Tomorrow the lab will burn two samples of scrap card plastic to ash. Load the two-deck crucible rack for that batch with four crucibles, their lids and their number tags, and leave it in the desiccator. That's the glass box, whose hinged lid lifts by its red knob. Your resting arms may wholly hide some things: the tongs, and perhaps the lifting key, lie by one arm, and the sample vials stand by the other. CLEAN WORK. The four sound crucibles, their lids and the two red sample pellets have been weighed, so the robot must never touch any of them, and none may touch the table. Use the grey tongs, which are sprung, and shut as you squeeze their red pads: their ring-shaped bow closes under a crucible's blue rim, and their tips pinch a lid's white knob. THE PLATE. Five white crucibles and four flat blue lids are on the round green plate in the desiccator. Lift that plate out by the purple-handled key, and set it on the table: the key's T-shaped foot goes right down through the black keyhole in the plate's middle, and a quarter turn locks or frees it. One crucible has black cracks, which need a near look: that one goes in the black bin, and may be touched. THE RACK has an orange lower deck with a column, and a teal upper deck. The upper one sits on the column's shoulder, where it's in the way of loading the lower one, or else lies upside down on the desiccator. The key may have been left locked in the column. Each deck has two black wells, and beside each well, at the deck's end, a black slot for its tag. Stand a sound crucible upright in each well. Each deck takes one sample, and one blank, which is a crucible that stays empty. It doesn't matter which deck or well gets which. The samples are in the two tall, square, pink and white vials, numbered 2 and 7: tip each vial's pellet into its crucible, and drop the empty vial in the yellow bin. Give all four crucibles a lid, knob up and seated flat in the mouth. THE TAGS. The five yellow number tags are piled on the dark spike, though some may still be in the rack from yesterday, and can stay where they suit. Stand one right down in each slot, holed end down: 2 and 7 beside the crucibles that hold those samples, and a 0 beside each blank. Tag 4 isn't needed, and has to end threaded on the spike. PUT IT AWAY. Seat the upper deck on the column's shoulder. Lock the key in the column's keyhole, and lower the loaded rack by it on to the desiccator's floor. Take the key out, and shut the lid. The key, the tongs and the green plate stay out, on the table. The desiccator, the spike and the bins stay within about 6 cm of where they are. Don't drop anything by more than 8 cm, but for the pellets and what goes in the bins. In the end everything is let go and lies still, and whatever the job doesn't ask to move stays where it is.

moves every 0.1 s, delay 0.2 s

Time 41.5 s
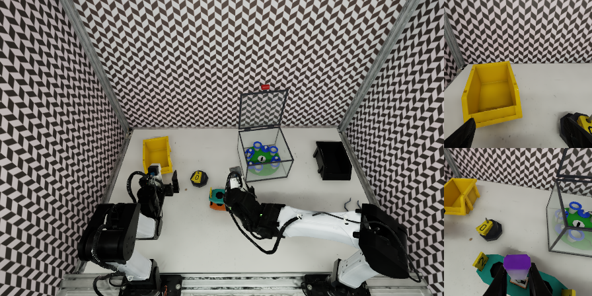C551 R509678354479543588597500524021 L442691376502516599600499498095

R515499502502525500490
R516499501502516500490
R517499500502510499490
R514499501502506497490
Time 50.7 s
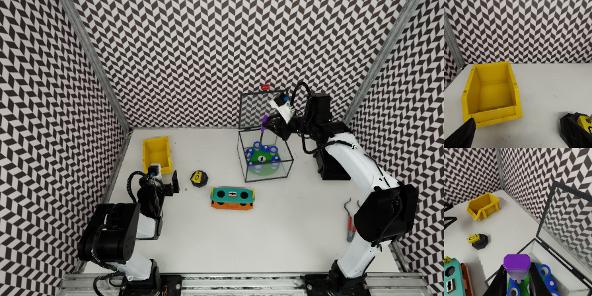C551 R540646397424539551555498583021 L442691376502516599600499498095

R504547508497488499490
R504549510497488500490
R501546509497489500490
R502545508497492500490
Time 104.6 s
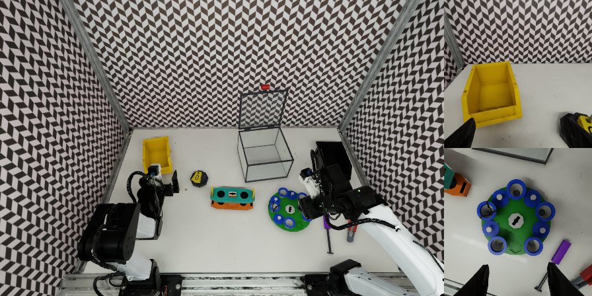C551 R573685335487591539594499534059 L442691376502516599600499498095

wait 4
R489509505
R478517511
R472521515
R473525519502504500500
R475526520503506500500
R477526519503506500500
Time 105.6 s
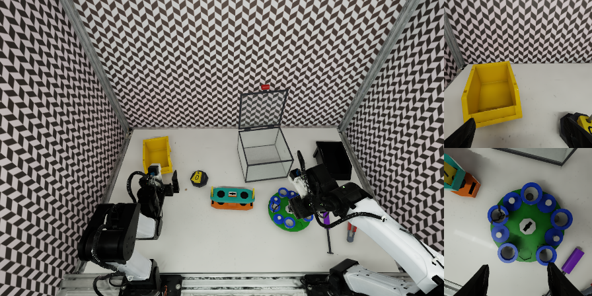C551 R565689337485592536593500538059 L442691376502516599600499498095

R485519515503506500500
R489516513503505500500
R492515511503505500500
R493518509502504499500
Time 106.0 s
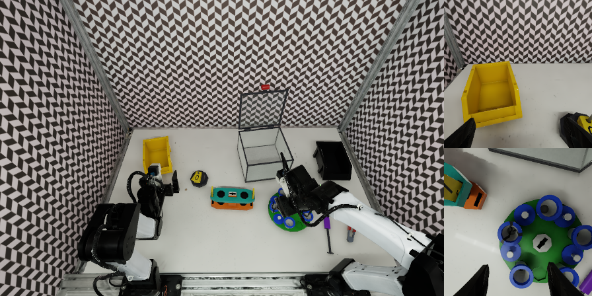C551 R557696341485592536593501536059 L442691376502516599600499498095

R495518507501503499500
R497516506501503499500
R498514505501503499500
R499514504501503498500
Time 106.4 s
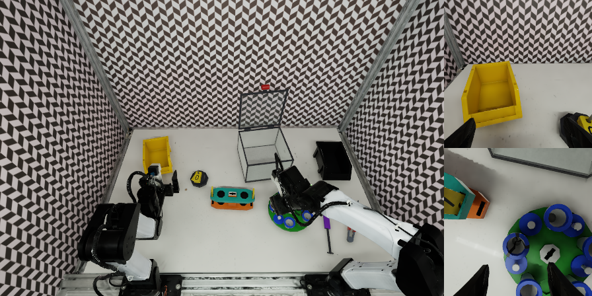C551 R553699344485591538594501535059 L442691376502516599600499498095

R499514503500503498500
R500514502500503498500
R501513502500502498500
R503510501501502498500
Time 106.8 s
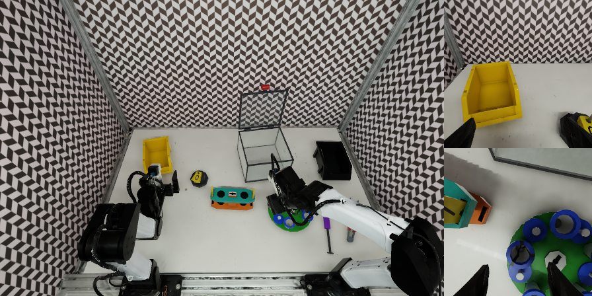C551 R551701345485591538594501534059 L442691376502516599600499498095

R505509500501502498500
R506508499500502498500
R506508499500502497500
R506508499500502497500
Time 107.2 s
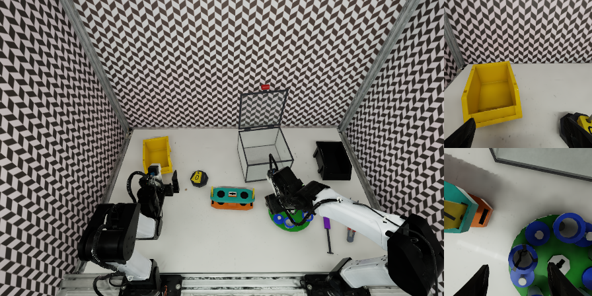C551 R550702346485591538594502534059 L442691376502516599600499498095

R506508499500502497500
R506507498
R504505499
R502502500
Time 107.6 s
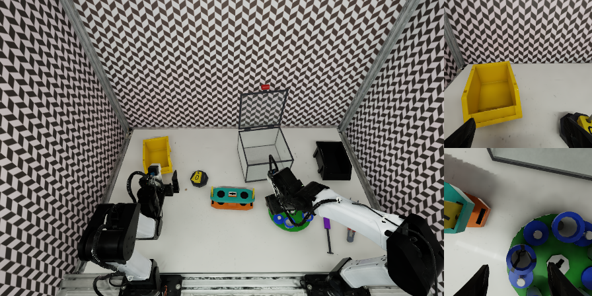C551 R551703346486591539594500533059 L442691376502516599600499498095

hold
hold
hold
R500507499
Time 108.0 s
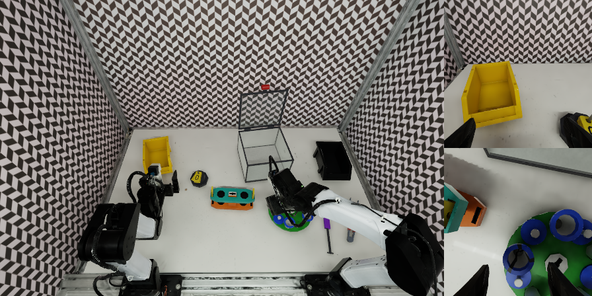C551 R551704346488591539595499532059 L442691376502516599600499498095

R500512499
R500515500
R499510501
R498506503
R498505503
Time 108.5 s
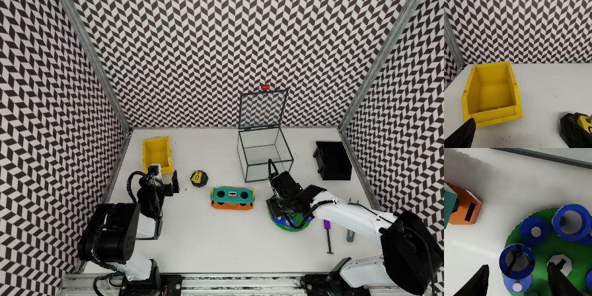C551 R552708345489592538595498532059 L442691376502516599600499498095

R499507502
R499508501
R499508502
R499506502
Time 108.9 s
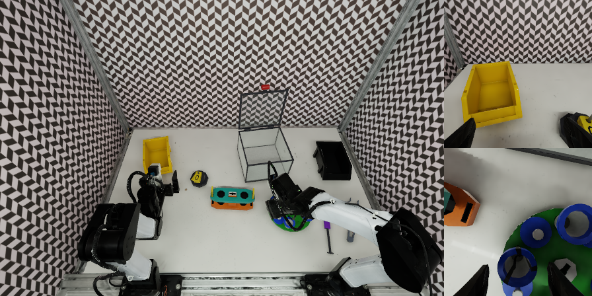C551 R552711345488592538595499532059 L442691376502516599600499498095

R499503502
R499501502
R499499502
hold
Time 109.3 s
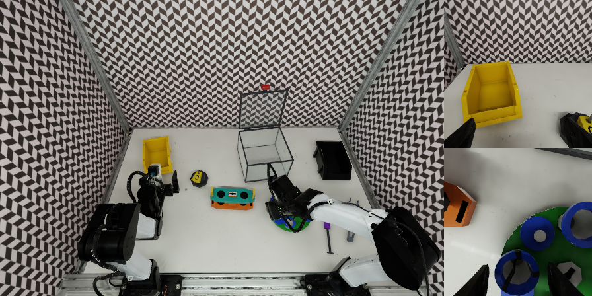C551 R552713345488592538595499532059 L442691376502516599600499498095

hold
hold
R500500501500500501476
R500500501500500501476
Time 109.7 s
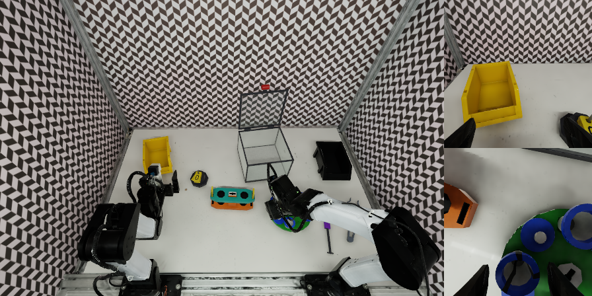C551 R552712345488591539595499532059 L442691376502516599600499498095

R500500500500500500486
R500500500499500500494
R500500500499500500494
R500500500499500500494
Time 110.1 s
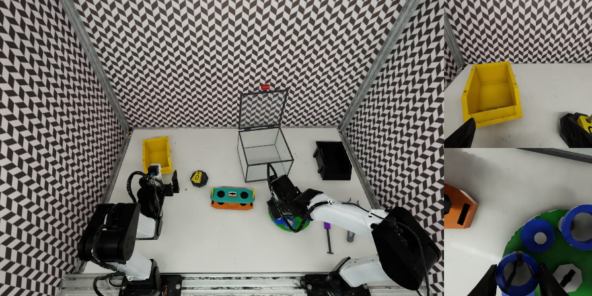C551 R552712345488591539595499532041 L442691376502516599600499498095

R499488499499500500504 L506489499497506504500
R499475499 L512479497493513508500
R500461501500500501500 L519474496492517510495
R501449503502501501500 L522481496490518510495
R503445502503502502500 L524504493484517510500
R507446502502503501500 L525517491481516510500
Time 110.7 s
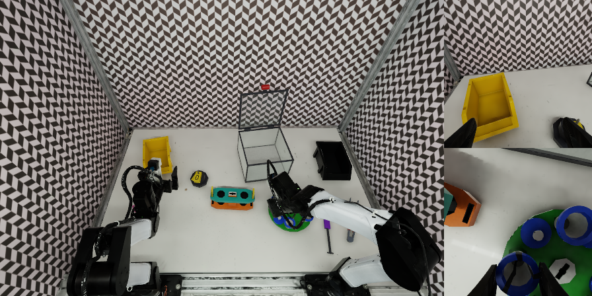C551 R551707346488592538595499533041 L445680376510514599599505489092

R512450503502504500500 L526512490483516510500
R516450504502505499500 L527503490487516510500
R513462502501504499500 L521501492491513507500
R517463504502504499500 L521500492491513507500
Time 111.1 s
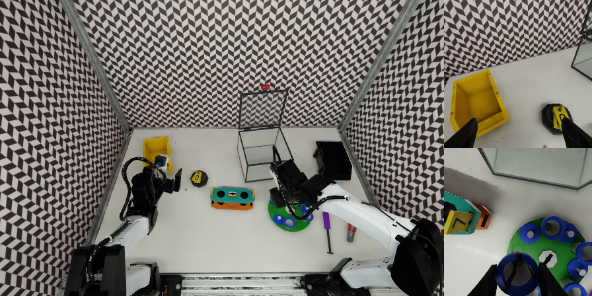C551 R552692348487590541595500531041 L451681374522528593596512474090

R522463508503505499500 L523501491491513508500
R526456512504506499500 L527496491491515509500
R519462510505503499500 L521494492494512507500
R521467511505503499500 L520495492494512507494
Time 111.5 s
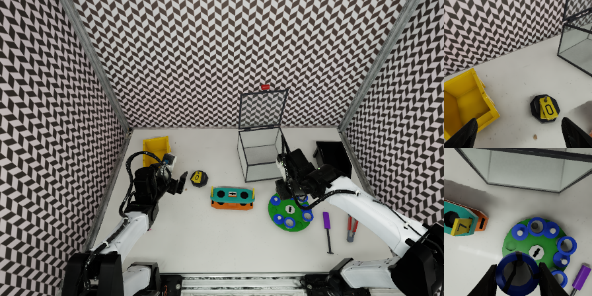C551 R556683351490590542597500525041 L458681372531538587591515461090

R527472513505503499500 L522498490493512507494
R533469519506505499500 L527496490492514508500
R523472516506503500500 L520496492494511506500
R521476517505502500500 L519498492493512506500
